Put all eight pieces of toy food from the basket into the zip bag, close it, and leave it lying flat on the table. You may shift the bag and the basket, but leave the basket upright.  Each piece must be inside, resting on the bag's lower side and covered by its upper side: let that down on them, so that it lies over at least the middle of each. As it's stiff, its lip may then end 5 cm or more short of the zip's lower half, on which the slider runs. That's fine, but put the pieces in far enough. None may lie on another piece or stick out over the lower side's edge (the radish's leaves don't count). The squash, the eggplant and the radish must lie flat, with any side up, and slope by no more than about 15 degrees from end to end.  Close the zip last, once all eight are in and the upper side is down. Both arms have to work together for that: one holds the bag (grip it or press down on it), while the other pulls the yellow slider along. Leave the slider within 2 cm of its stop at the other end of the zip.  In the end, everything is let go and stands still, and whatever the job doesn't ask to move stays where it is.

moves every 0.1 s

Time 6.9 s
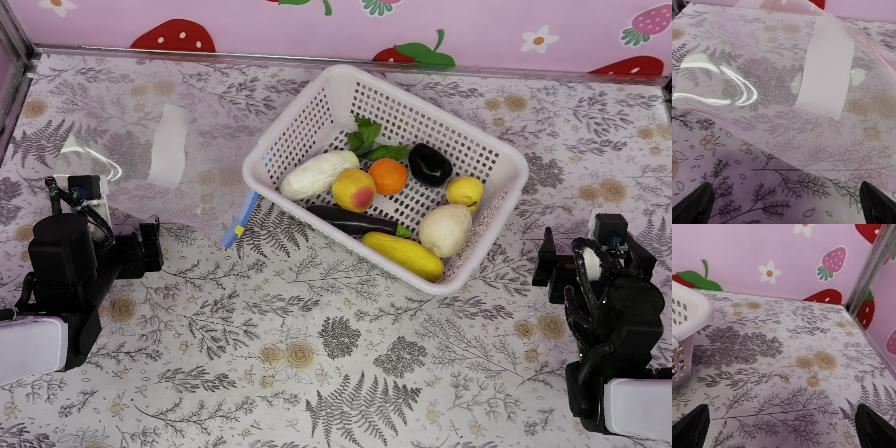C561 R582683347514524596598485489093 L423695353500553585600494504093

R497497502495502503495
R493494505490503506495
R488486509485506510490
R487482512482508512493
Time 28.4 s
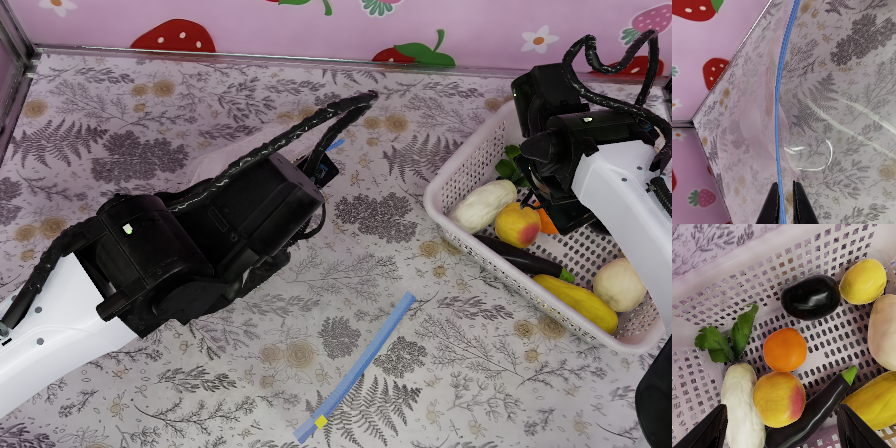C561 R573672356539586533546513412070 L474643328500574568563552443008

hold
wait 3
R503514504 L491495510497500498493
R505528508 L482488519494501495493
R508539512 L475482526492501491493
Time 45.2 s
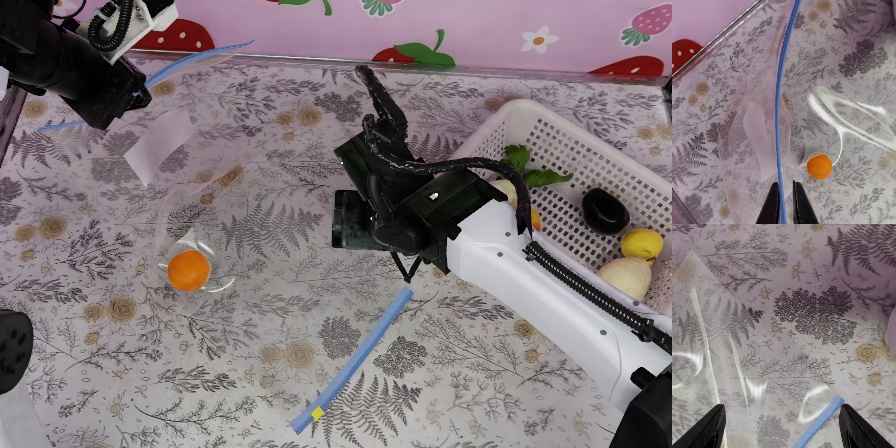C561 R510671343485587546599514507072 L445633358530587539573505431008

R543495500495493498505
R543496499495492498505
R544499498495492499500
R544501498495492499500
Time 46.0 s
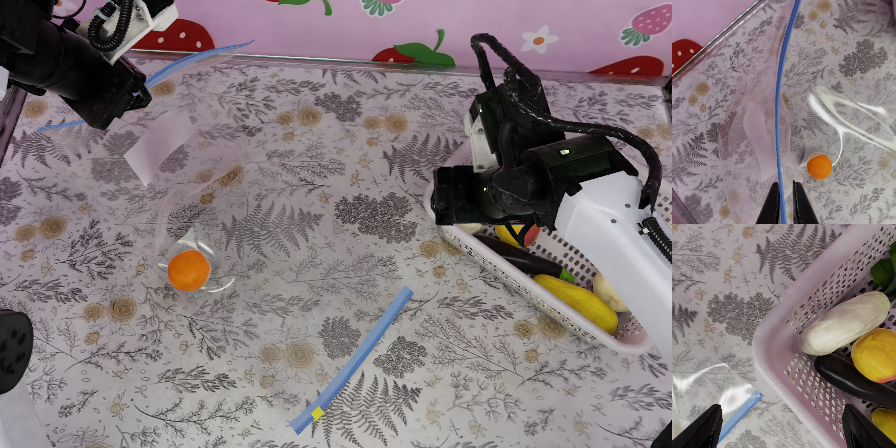C561 R540669349485590540599511511077 L445633358530587539573505431008

R539506497495491500500
R539507498495491500500
R536507498495491500500
R532507499495492501500
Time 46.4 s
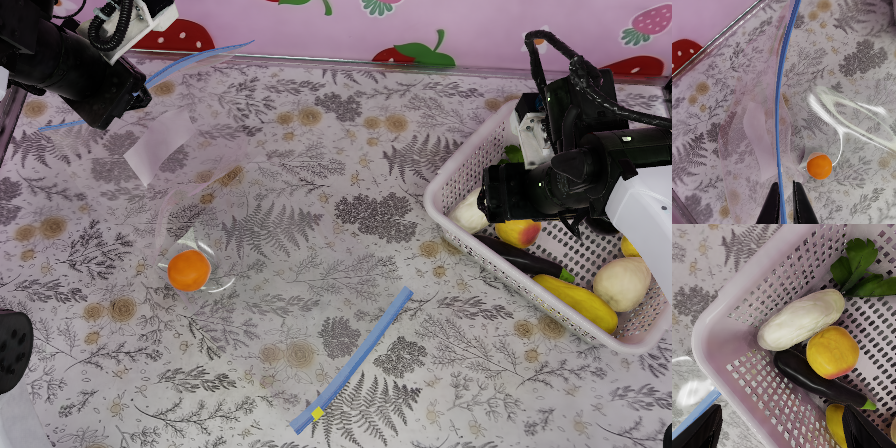C561 R555670350485592537598511514077 L445633358530587539573505431008

R522507499496492501500
R516507500496493502500
R512507500496493502500
R511506500496495502500
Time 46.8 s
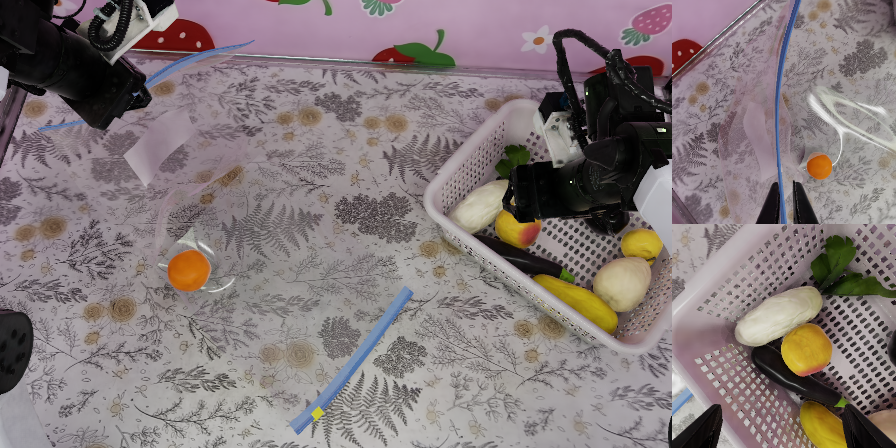C561 R563670351484592535598510518077 L445633358530587539573505431008

R510506500496496502500
R507506498496496502500
R505506498496496502500
R504506498497497502500
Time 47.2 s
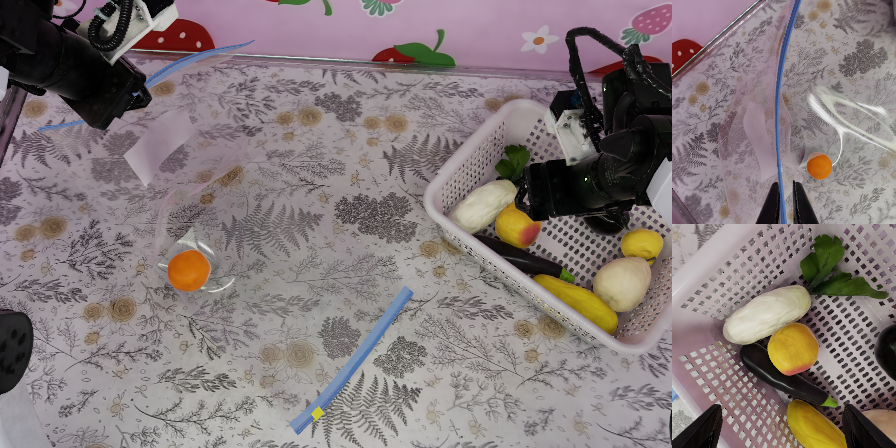C561 R566671352484593534598510520077 L445633358530587539573505431008

R504506498497497503500
R504506498497497503500
R504506499496498503500
R501506499497498503500
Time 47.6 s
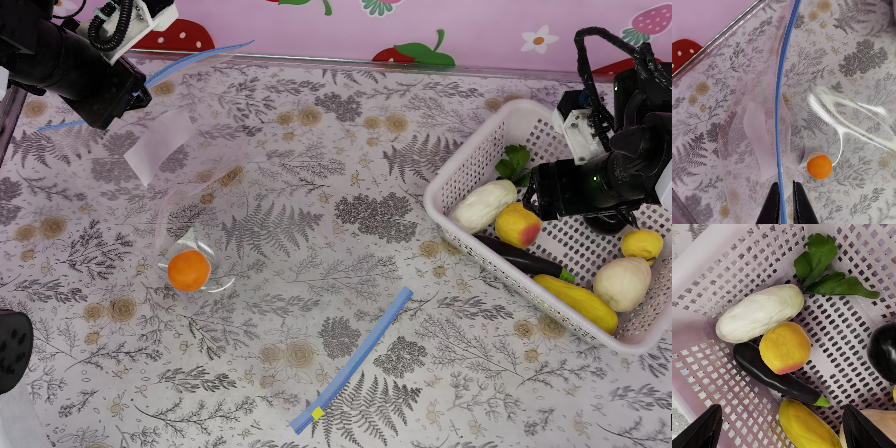C561 R569671352483593533597510521077 L445633358530587539573505431008

R498505498497498503500
R497505496497498503500
R497505496497499503500
R497505496497499503500
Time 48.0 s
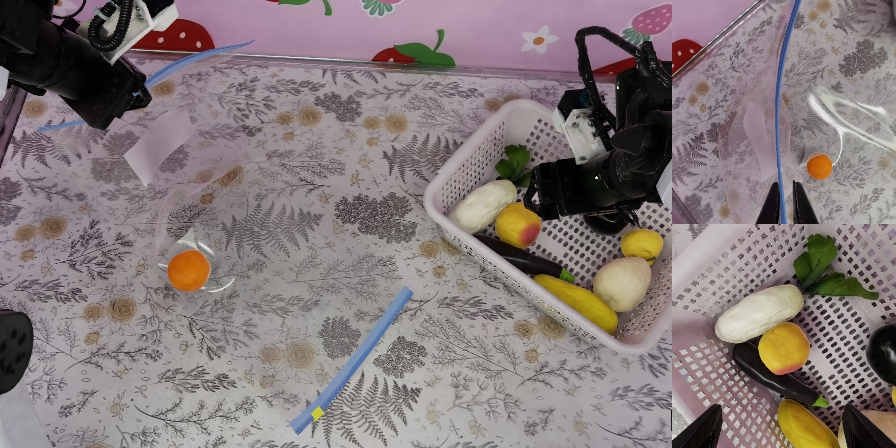C561 R569671352483593533597511521077 L445633358530587539573505431008

R497505497497499503500
R497505497497499502500
R498504498
R499501499
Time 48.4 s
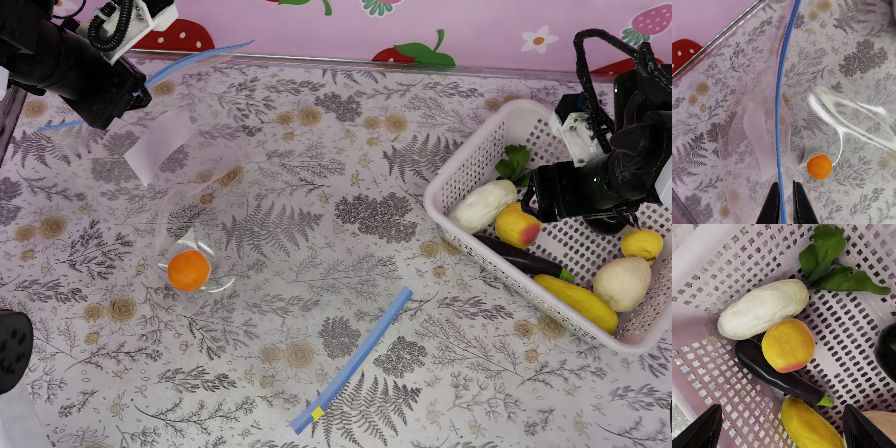C561 R568672352481593530597513522077 L445633358530587539573505431008

hold
hold
hold
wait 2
R498514503 L499500503499500501493
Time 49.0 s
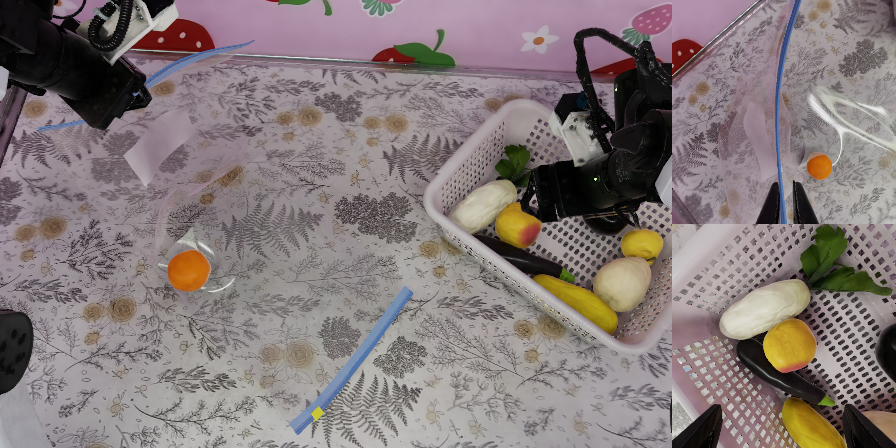C561 R568672352480593530597513522077 L445633358530587539573505431008

R496528506 L498500506
R495542509 L498501506
R493551509 L498503501
R495537509 L498502498
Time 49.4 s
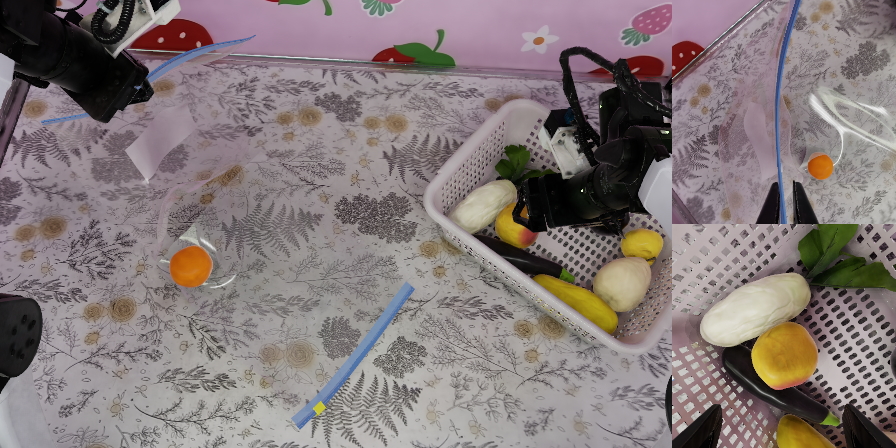C561 R568683353480594528597514522077 L445633360530587539573505432008

R493530510 L498500498
R493524510504501500500 L498500498
R492527508 L498500499
R493525504 L498501499
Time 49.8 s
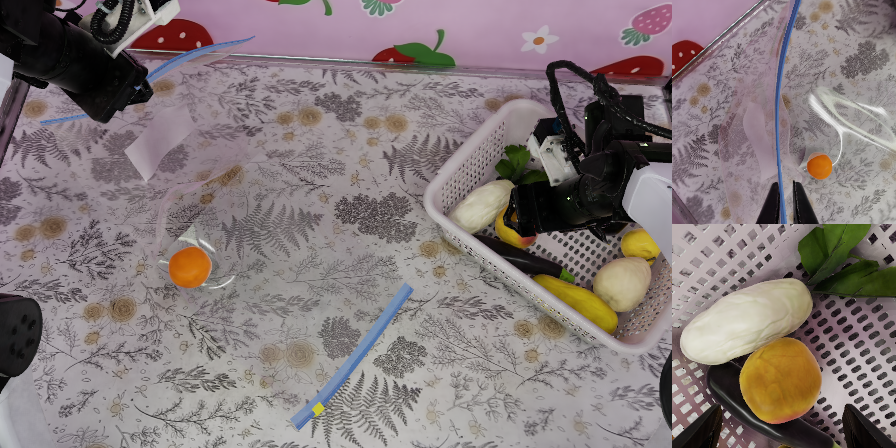C561 R567690356480593530597513523077 L445633360530587539573505432008

R494522504 L498501499
R495519503 L498501500
R495518502 L498501500
R494519500
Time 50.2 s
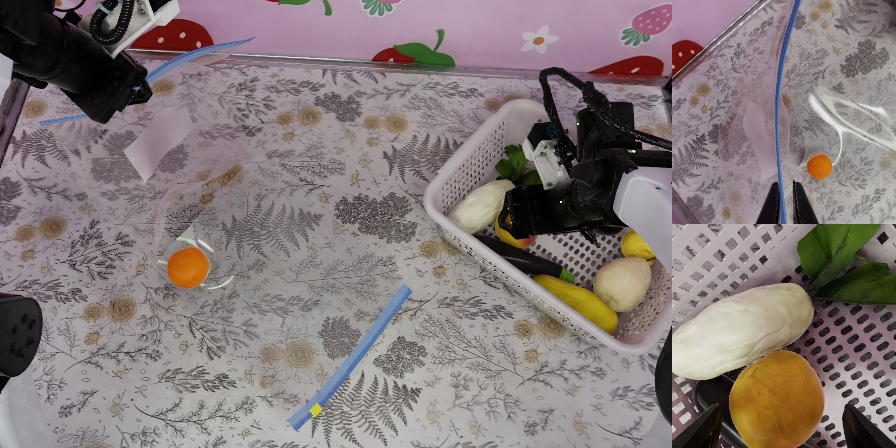C561 R567694357480593531597513523077 L445633360530587539572505431008

R494518500
R494517499
R495517499
R496515498
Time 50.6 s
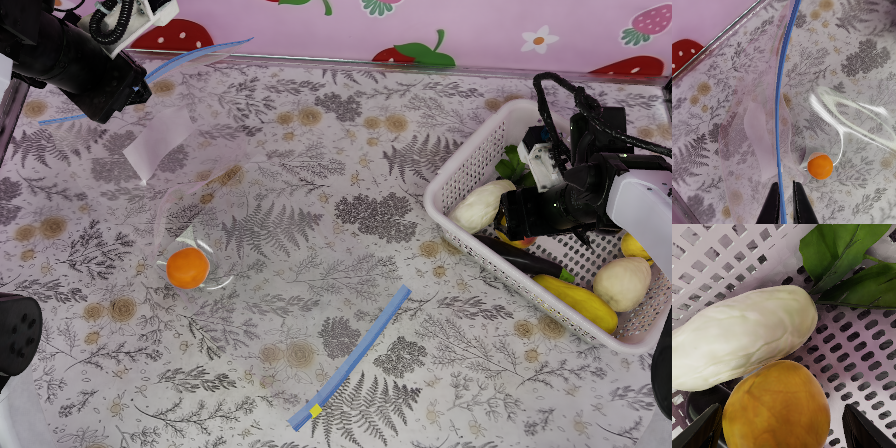C561 R566697358480593531596513523077 L445633360530587538573505431008

R496513497
R496510497
R496509496
R496509496
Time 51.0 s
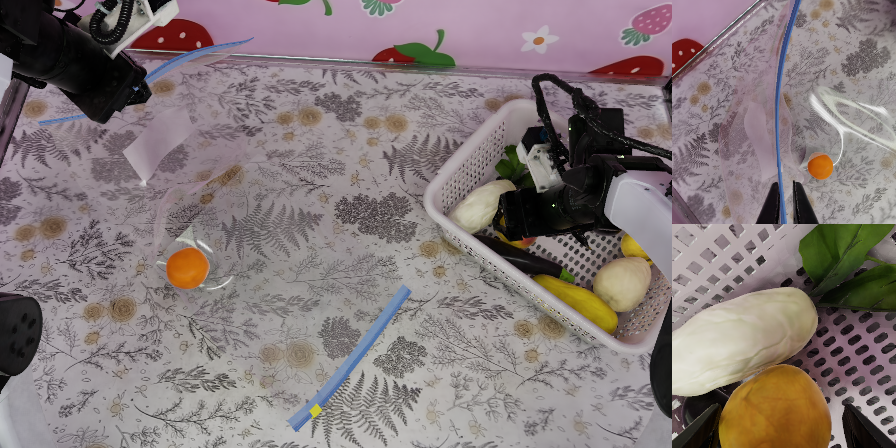C561 R566698359480593532596513523077 L445633360530587538573505431008

R497509496
R498508496
R500505498
R501502499
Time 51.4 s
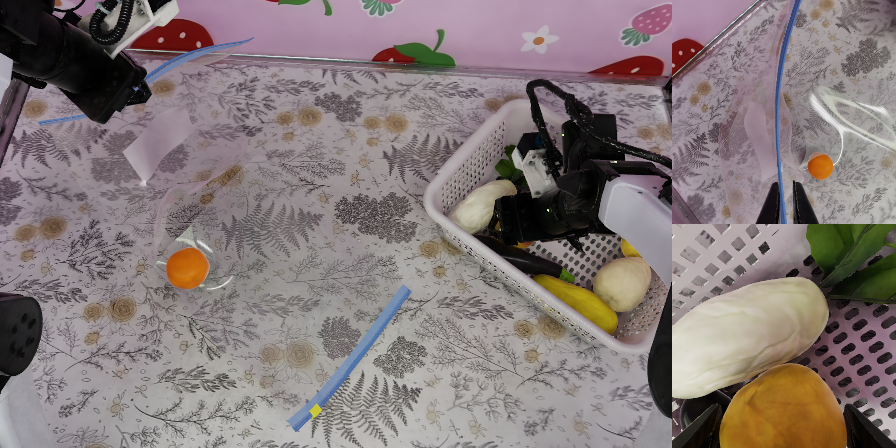C561 R565700358480593531597514522077 L445633360530587538573505431008

hold
hold
hold
hold
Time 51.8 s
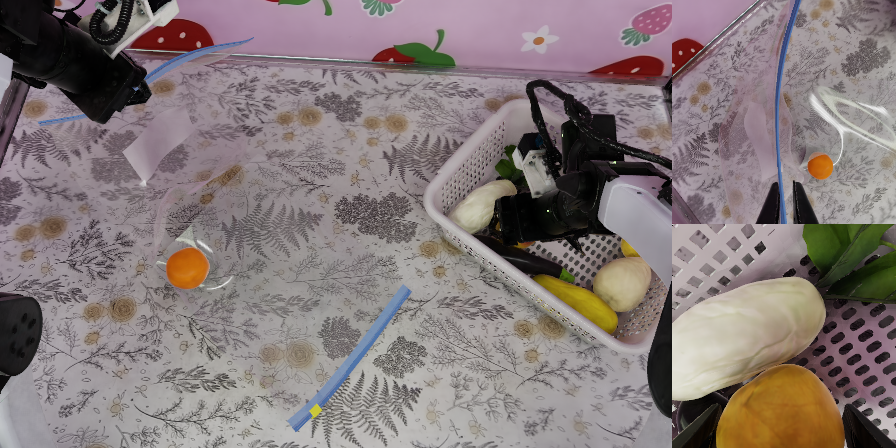C561 R565700358481593531597513521077 L445633360530587538573505431008

hold
R500499500500499500460
R500499500500499500460
R500499500500499500460
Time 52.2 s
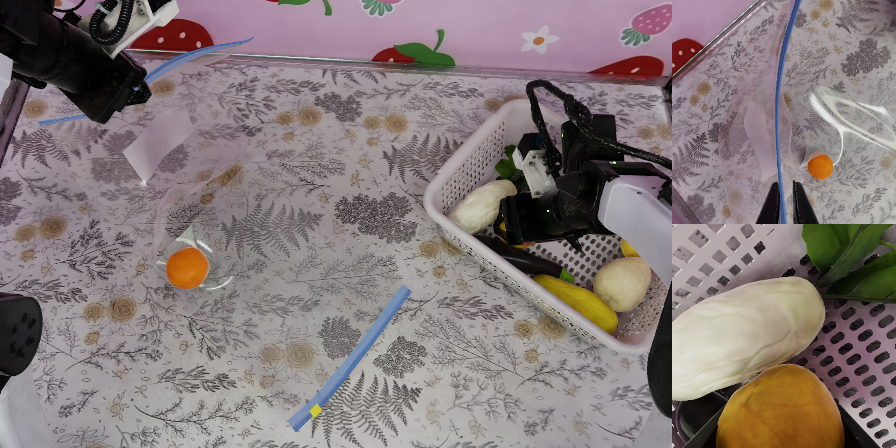C561 R565700358481593531597513521061 L445633360530587538573505431008

R500499500500499500460
R500499500500500500460
R500499500500500500460
R500490500
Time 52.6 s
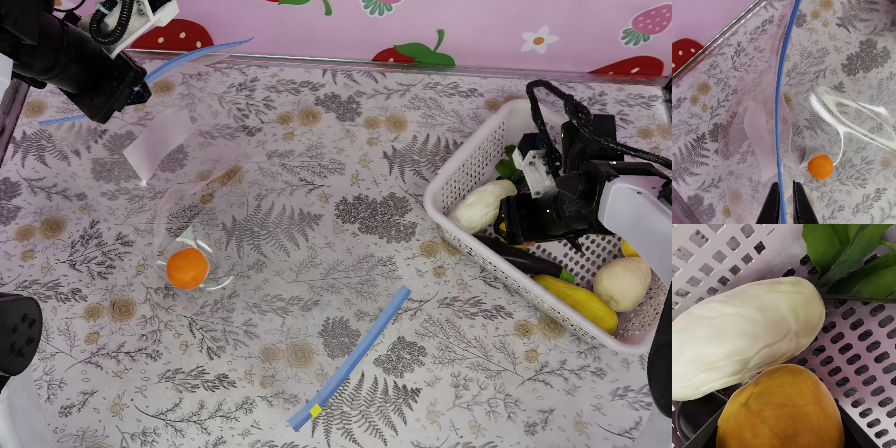C561 R565700358481593531597513521061 L445633360530587538573505431008

R500480499
R497459497
R494440495
R491422493
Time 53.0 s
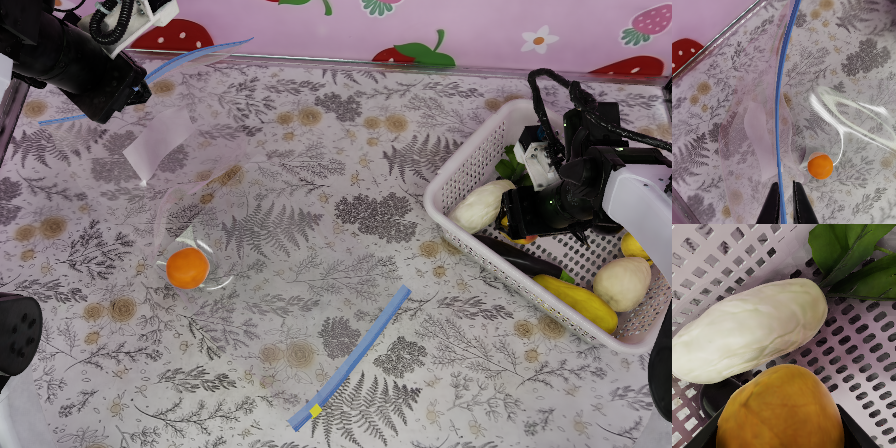C561 R564692357480594529597513522061 L445633360530587538573505431008

R490413490
R493430488
R496452486
R500476485496502500490
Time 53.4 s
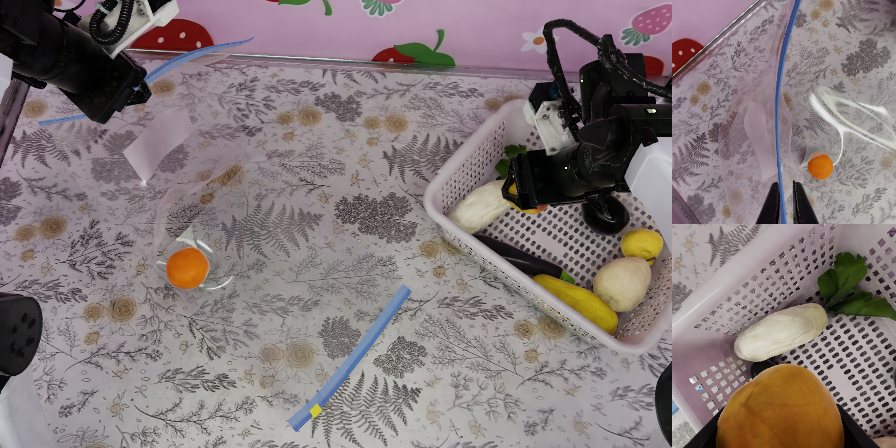C561 R561673356480593532596513523061 L445633360530587538573505431008

R501487489497502500490
R501488494
R501488499
R501487501
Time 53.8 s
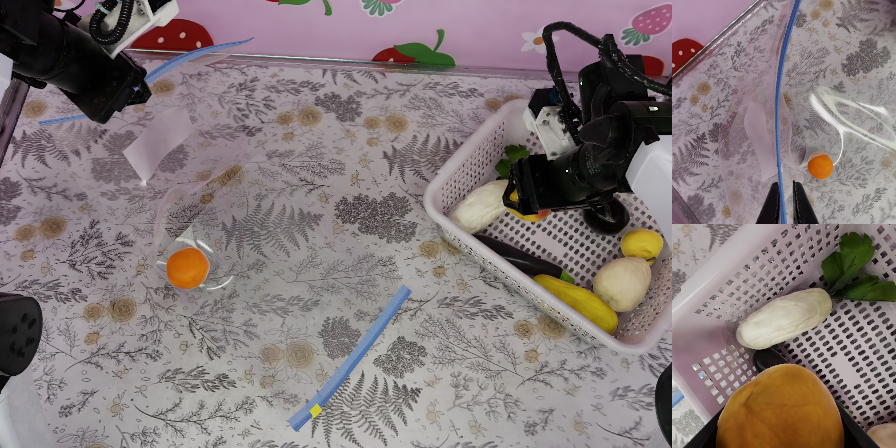C561 R561673354480594528596514522061 L445633360530587538573505431008

R501487501
R501488502
R501489502
R500491501
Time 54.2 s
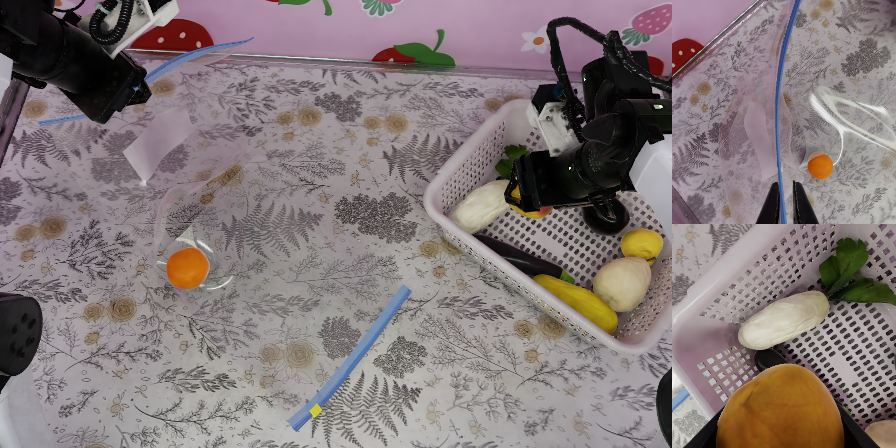C561 R561671354480593530597513522061 L445633360530587538573505431008

R500495501
hold
hold
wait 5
R486499496
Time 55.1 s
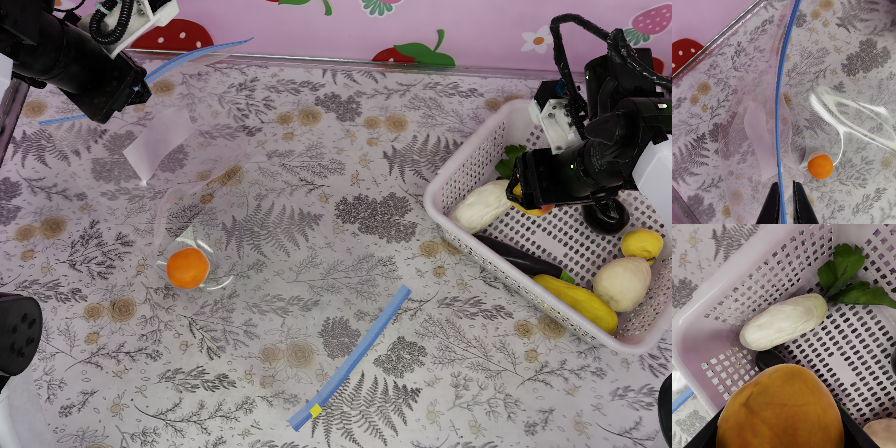C561 R561670354481593531597513521061 L445633360530587538573505431008

R473497491
R461495487
R458493484
R461494483
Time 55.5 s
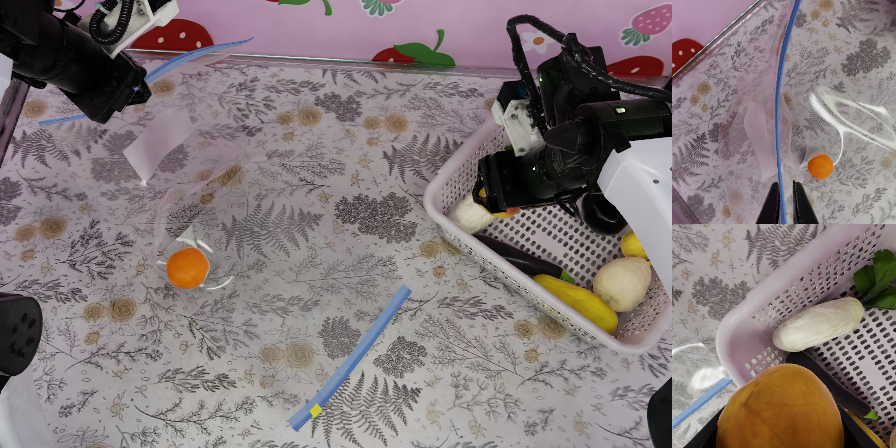C561 R548667351479593531596513525061 L445633360530587538573505431008

R464497483499503500490
R464501483498504500490
R464503483498504500490
R464504484498504499490
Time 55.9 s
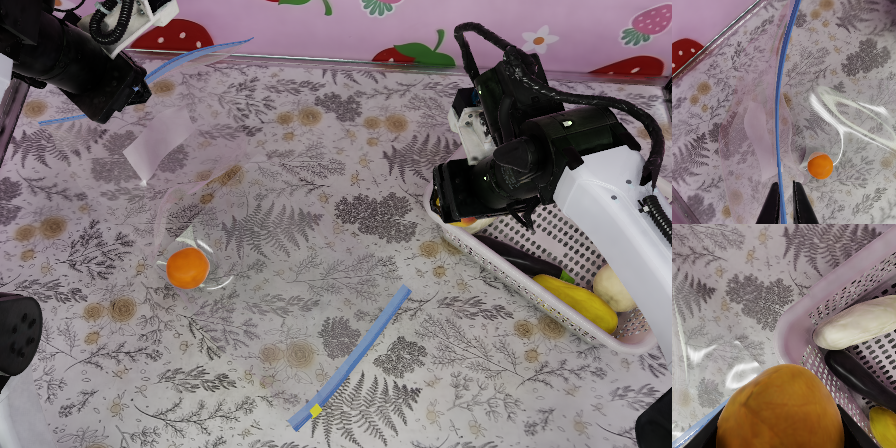C561 R534666347479593530596513525061 L445633360530587538573505431008

R464505485499504499490
R464508486499504500490
R463510488500504500490
R463514490500504500490
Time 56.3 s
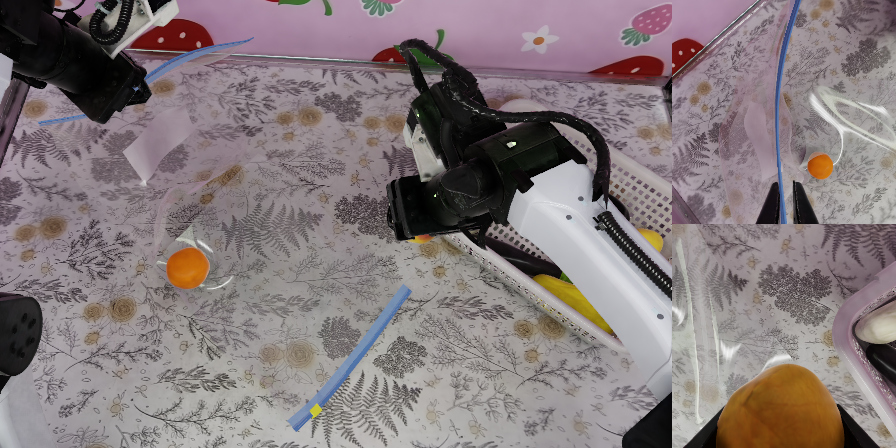C561 R521666341478593530596514525061 L445633360530587538573505431008

R462518492500504500490
R462523493499504499490
R461526494499504499490
R460524494500504499490
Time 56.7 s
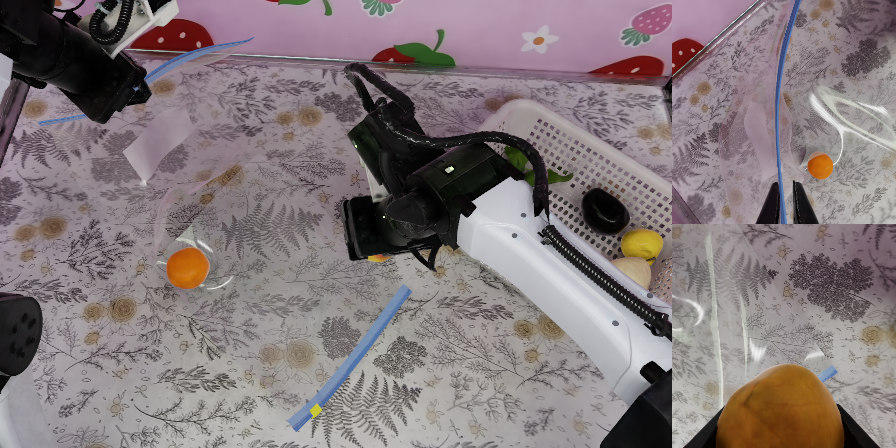C561 R508670336479594528596514525061 L445633360530587538573505431008

R459521495501504500490
R459518496502504500490
R459518496502504500490
R459520496501504500490
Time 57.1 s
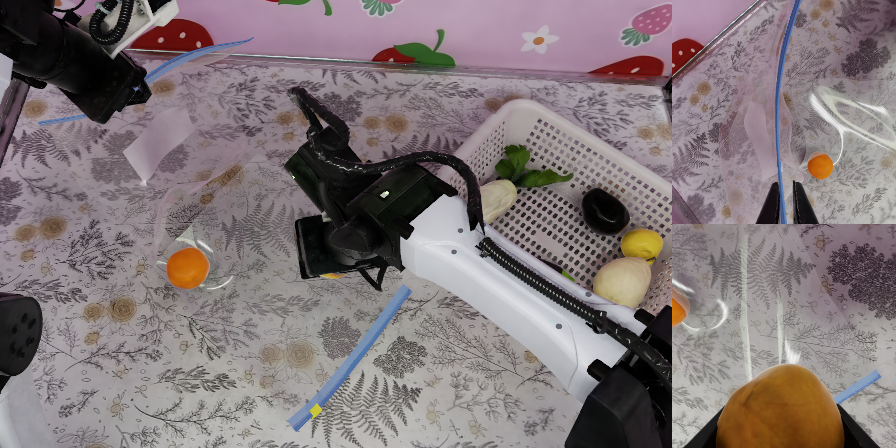C561 R494674332479594529596514525061 L445633360530587538573505431008

R459521495501504500490
R459521495501504500490
R459521494501504499490
R459521493501503499490
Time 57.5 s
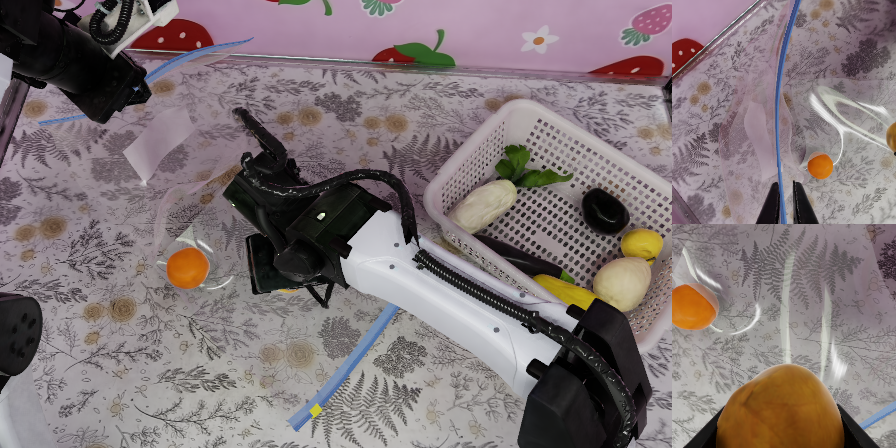C561 R480678329478593529596515524061 L445633360530587538573505431008

R460522492501503499490
R463524491500503498490
R464525491500503498490
R469530494500503497490
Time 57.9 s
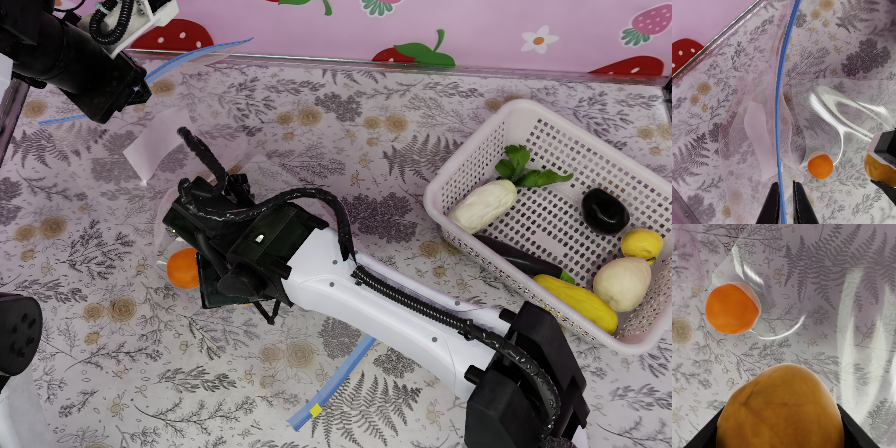C561 R466682325477593530596516525061 L445633360530587538573505431008

R476534497500503496490
R485534500500503496490
R492533503500503496490
R496530505501503497490
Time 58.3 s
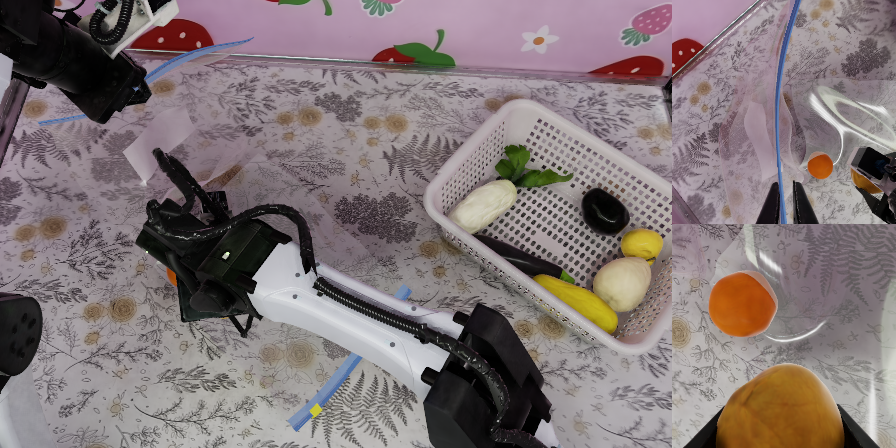C561 R461689324479593529596514523061 L445633360530587538573505431008

R495526507501502498490
R495525507
R496525506
R496524506
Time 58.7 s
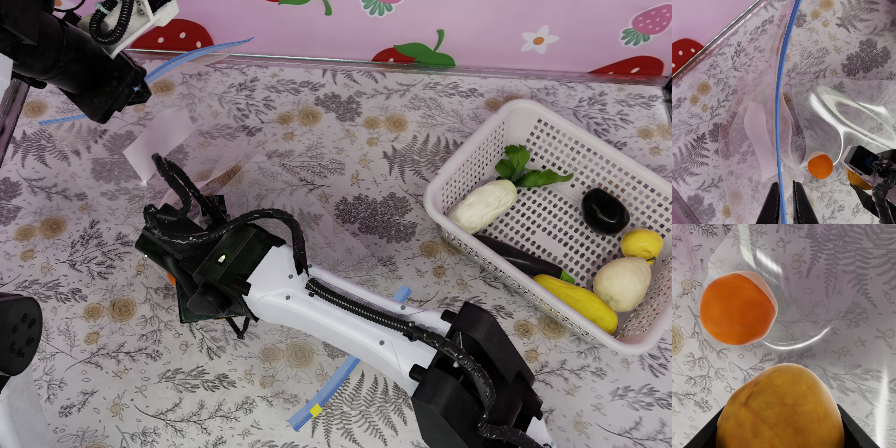C561 R460693325479593529596515523061 L445633360530587538573505431008

R497523505
R498521505
R499522505
R499523504
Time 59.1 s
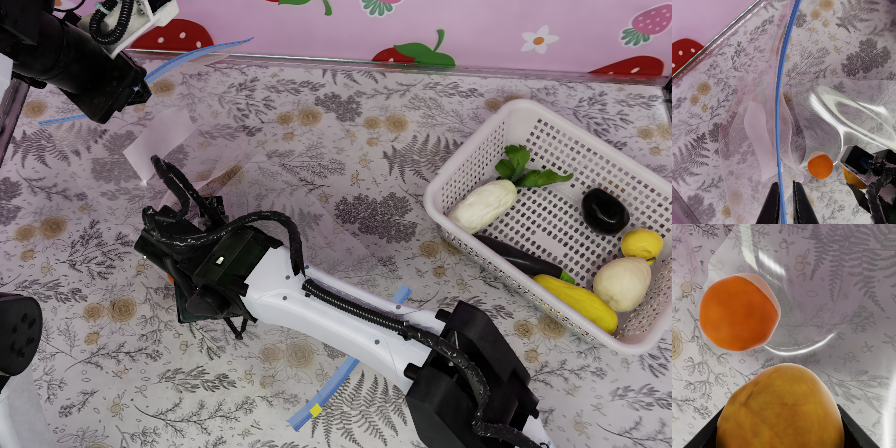C561 R459694325478593529596515523061 L445633360530587538573505431008

R500522504
R501521504
R502519503
R502519503
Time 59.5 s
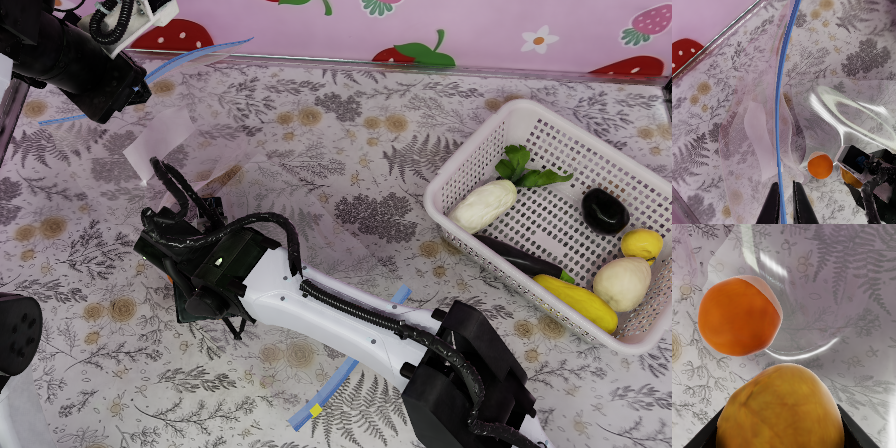C561 R458696326478593530596515523061 L445633360530587538573505431008

R503517502
R503513501
R503506501
R502501501
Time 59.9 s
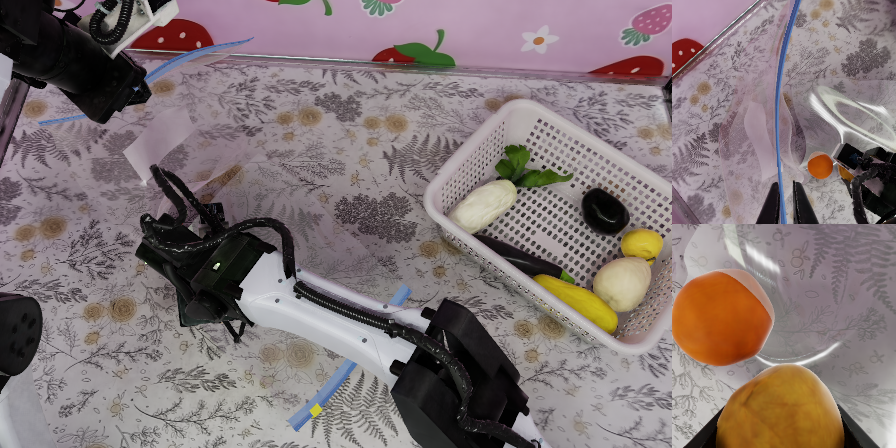C561 R458699326481593530597513522061 L445633360530587538573505431008

hold
hold
hold
hold
hold
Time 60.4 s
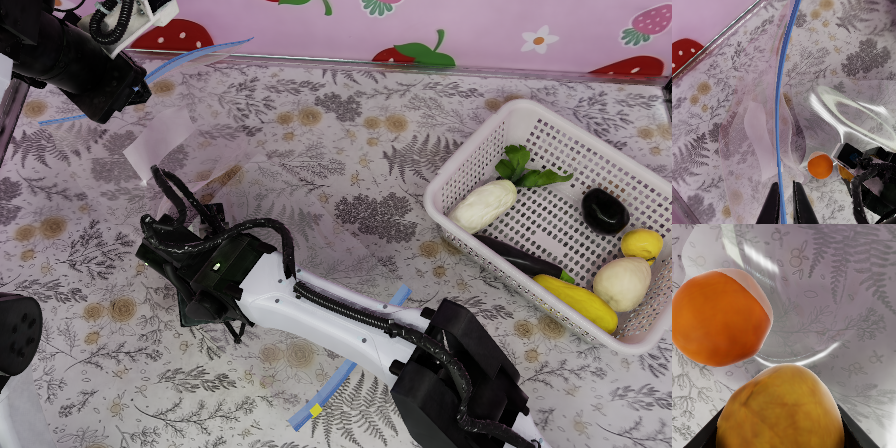C561 R459700326481593530597513522061 L445633360530587538573505431008

R500499499500500500514
R500499499500500500514
R500499500500500500513
hold
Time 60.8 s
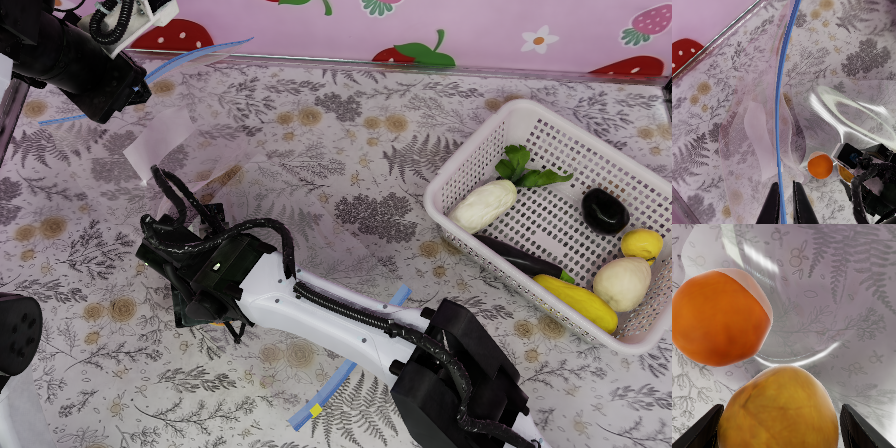C561 R459700326481593530597513522074 L445633360530587538573505431008

hold
hold
R503483495
R507468491
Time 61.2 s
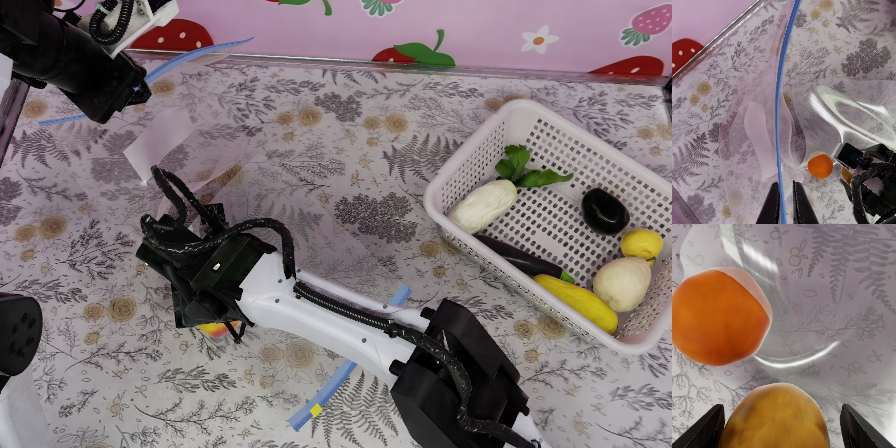C561 R459700326482594529597512522074 L445633360530587538573506431008

R518450492500503501500
R526432495500505504500
R533434503500509506500
R540450509499511506500
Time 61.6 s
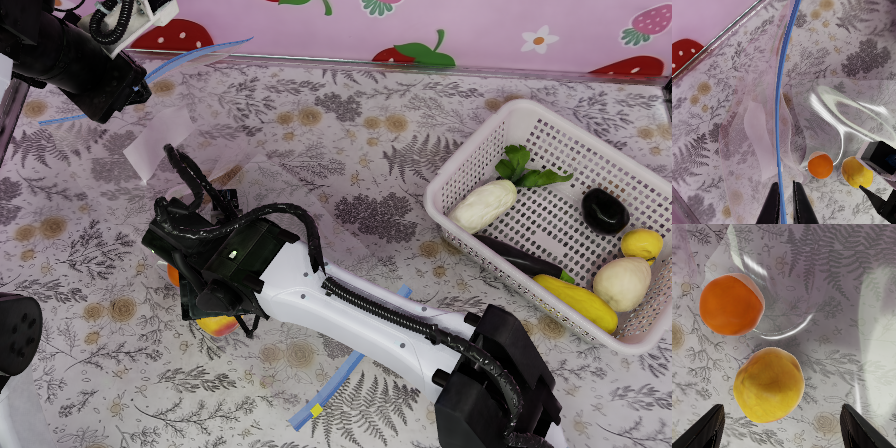C561 R465685324480593531597515518074 L445633360530587539573506431008

R545472516497513505500
R546486517495514504500
R541485516495513506500
R535479515496512509500
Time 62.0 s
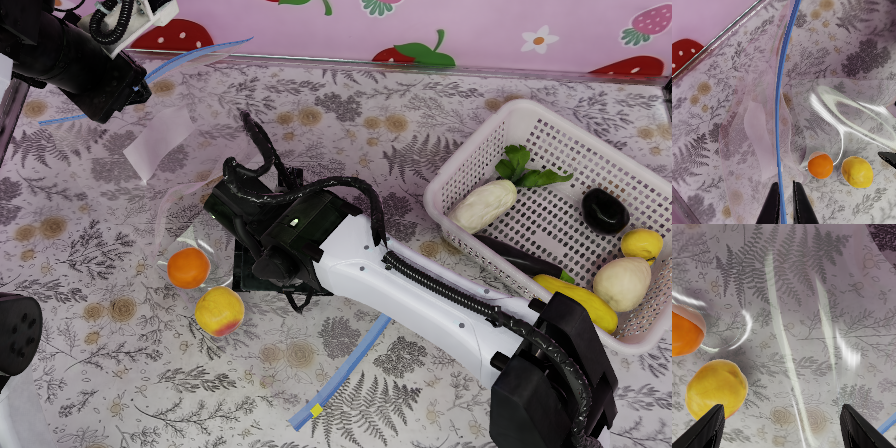C561 R482683330486595529599514501074 L445633360530587539573506431008

R532473515498512511500
R532472516498512511500
R533475516498512510500
R533477515498511510500
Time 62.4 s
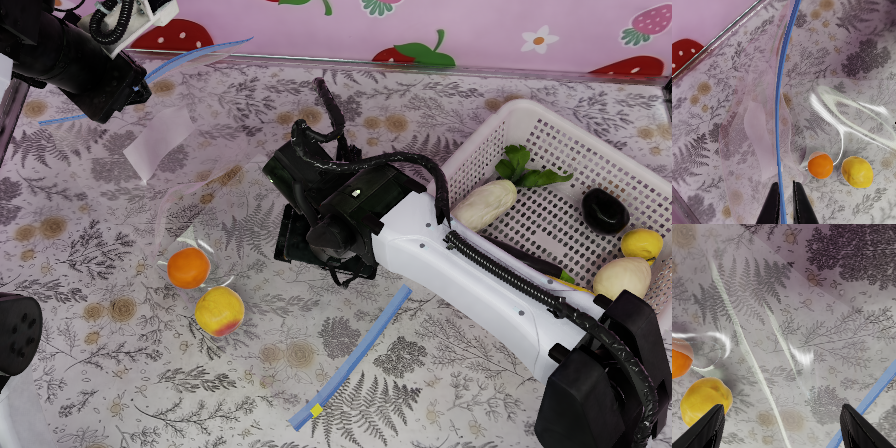C561 R495678336485594530597520487074 L445633360530587539573506431008

R534480514497511509496
R534479514497511510500
R534478515497511510500
R535479513497511509500
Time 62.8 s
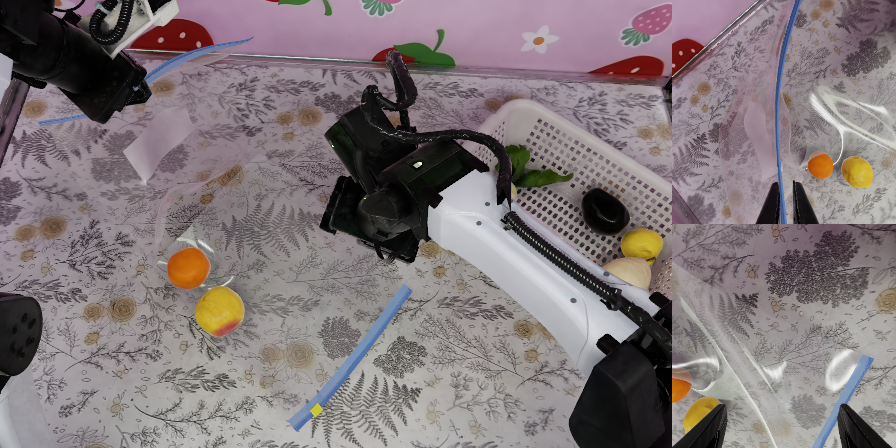C561 R508674342483594530593525472071 L445633360530587539573506431008

R535480512497511508500
R536482510496511508500
R537484509496511508500
R538485510496511508500
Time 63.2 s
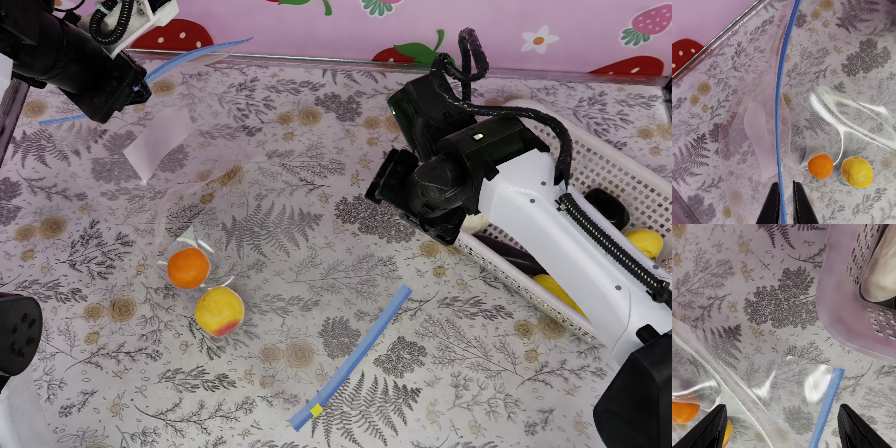C561 R521671348483594530586529458071 L445633360530587539573506431008

R537487510496510508500
R536488510496510508500
R535489510497510508500
R535490512497510508500
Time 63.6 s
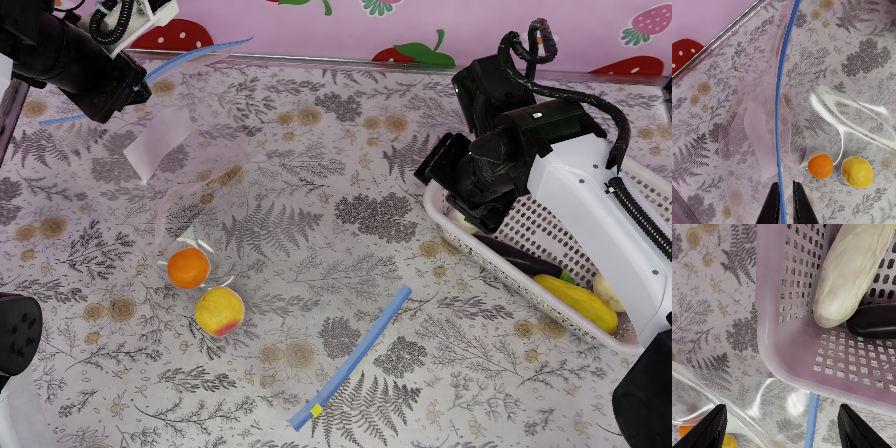C561 R535671352484594529578530445071 L445633360530587539573506431008

R534491513498510509500
R534492514498510509500
R531494515498510509500
R526495515498509508500
